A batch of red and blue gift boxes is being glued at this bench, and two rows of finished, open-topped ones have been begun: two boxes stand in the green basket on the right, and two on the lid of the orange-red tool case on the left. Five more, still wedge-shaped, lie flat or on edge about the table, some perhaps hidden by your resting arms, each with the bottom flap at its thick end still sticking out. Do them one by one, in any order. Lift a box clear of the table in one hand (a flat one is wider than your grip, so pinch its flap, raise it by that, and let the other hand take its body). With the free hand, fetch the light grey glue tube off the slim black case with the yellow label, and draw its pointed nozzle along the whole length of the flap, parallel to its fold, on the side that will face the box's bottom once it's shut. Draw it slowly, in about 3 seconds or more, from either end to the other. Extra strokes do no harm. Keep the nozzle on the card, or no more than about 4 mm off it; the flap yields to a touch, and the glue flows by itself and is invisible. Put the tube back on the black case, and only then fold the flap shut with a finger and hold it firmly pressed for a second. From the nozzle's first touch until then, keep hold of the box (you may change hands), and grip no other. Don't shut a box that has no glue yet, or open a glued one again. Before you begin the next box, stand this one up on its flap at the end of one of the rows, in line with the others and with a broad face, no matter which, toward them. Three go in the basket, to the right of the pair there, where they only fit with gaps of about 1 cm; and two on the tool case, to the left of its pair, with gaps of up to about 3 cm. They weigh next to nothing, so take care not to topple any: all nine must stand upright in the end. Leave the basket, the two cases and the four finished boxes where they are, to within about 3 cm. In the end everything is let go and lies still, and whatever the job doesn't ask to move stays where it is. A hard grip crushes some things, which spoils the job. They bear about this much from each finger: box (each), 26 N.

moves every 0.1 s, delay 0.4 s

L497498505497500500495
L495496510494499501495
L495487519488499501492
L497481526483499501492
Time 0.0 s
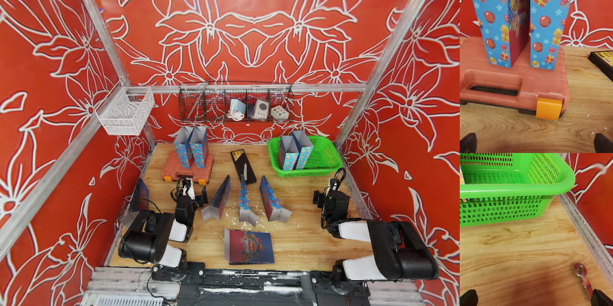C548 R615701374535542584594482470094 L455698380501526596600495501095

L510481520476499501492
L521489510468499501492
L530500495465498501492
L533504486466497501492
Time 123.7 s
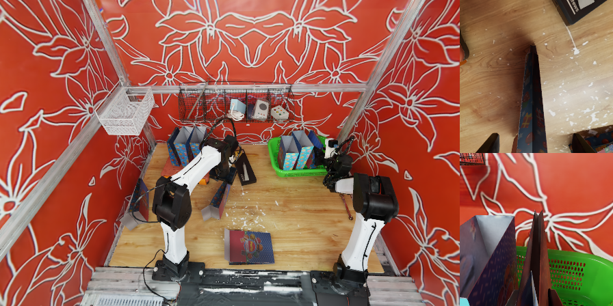C548 R609679427479503598598502521024 L492683376504599510594500465058

R500505499
R500505499
R500506499
R500506499
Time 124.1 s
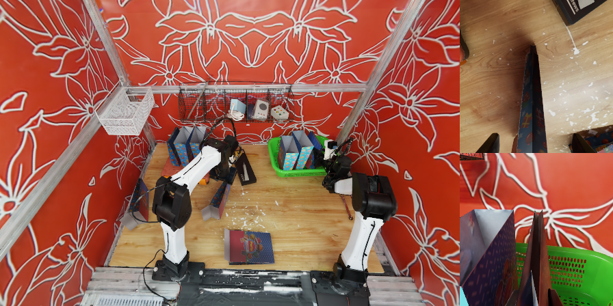C548 R609681427479503598598502521024 L492683376504599510594500465058

R500505500
R500504500
hold
hold
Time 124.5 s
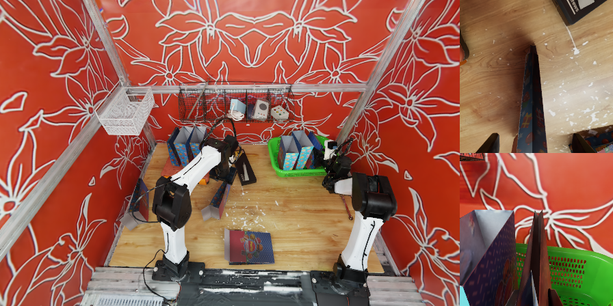C548 R609681427479503598598502521024 L492683376504599510594500465058

R500500500500499501514
R500500500500499500509
hold
hold
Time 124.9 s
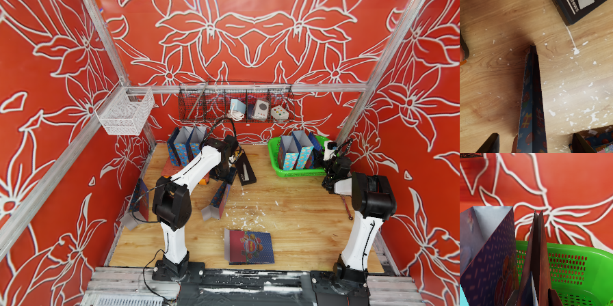C548 R609682427479503598598503521024 L492683376504599510594500465058

hold
hold
hold
R501495499
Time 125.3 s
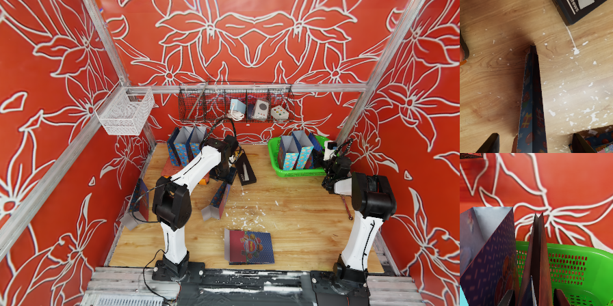C548 R609682427479503598598504521033 L492683376504599510594500465058

R501490498
R501479494
R501468491
R503458482499500499500
R503453474499500499500
R506465466496500498500
R507480465493500498500
R505493468491499498500
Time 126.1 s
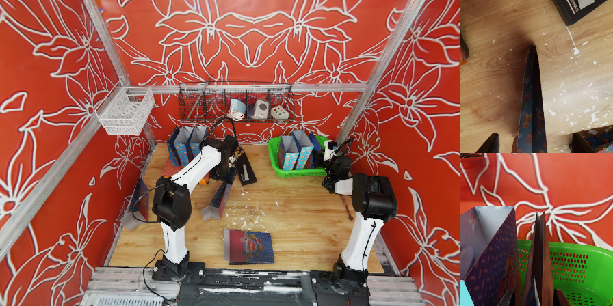C548 R608680426479505598598504521033 L492683376504599510594500465058

R503498473491499499500
R501499480493499499500
R501497482495499499500
R501496484496499499500
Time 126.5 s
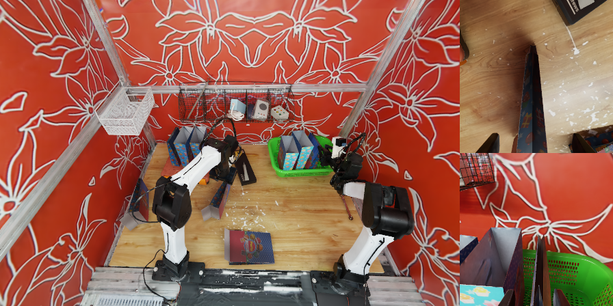C548 R610668417479506598598503521033 L492683376504599510594500465058

R502494484497499498500
R501492485
R501491485498499498500
R500492485
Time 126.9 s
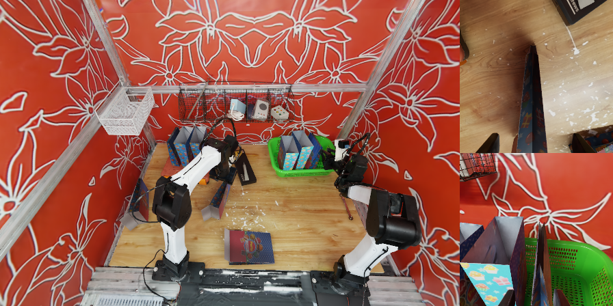C548 R611669412479513597598505521033 L492683376504599510594500465058

R500492487
R500493489
R500494491
R500494492
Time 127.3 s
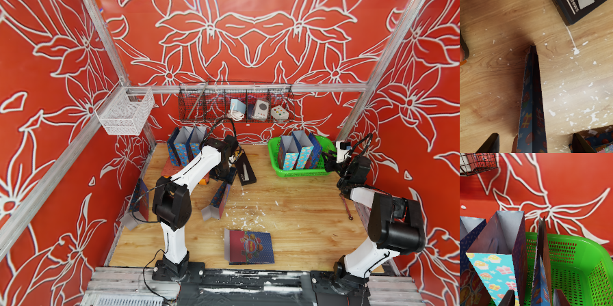C548 R612669408478516596598505521033 L492683376504599510594500465058

R500492493
R500491493
R500490494
R500490494
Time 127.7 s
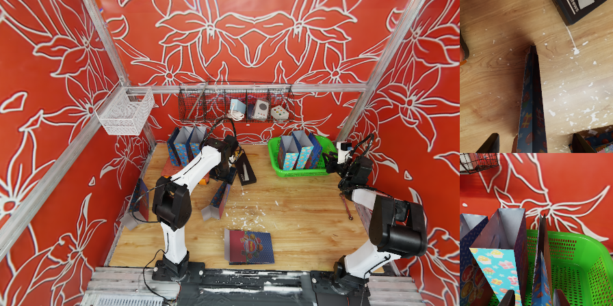C548 R612669407478517596598505521033 L492683376504599510594500465058

R500491495
R500496497
R500502499
R500504500
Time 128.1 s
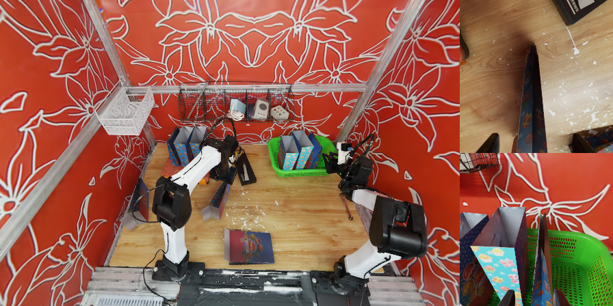C548 R612668406478517596598505522033 L492683376504599510594500465058

R500503500
hold
hold
hold
